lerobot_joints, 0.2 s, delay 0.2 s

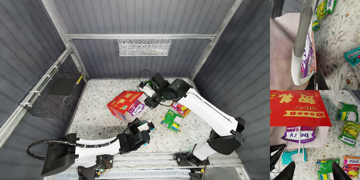R joints 45 97 108 -73 6 -4, 287 -37 277, 38 27 -88, 72 -68 11, 63. L joints -75 79 36 0 -58 26, 218 44 146, 92 -16 -36, -40 -38 -84, 2. Camera -51 62 797, 63 -1 -78, -3 -100 0
{"right_j1.pos": 44.8, "right_j2.pos": 97.0, "right_j3.pos": 108.0, "right_j4.pos": -73.1, "right_j5.pos": 5.8, "right_j6.pos": -3.8, "right_grip.pos": 69, "left_j1.pos": -75.1, "left_j2.pos": 79.0, "left_j3.pos": 36.0, "left_j4.pos": -0.1, "left_j5.pos": -57.9, "left_j6.pos": 25.8, "left_grip.pos": 2}

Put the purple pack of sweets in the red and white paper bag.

{"right_j1.pos": 35.5, "right_j2.pos": 90.2, "right_j3.pos": 105.3, "right_j4.pos": -77.7, "right_j5.pos": -8.4, "right_j6.pos": -19.4, "right_grip.pos": 70, "left_j1.pos": -68.0, "left_j2.pos": 70.3, "left_j3.pos": 40.2, "left_j4.pos": -10.2, "left_j5.pos": -47.9, "left_j6.pos": 24.2, "left_grip.pos": 0}
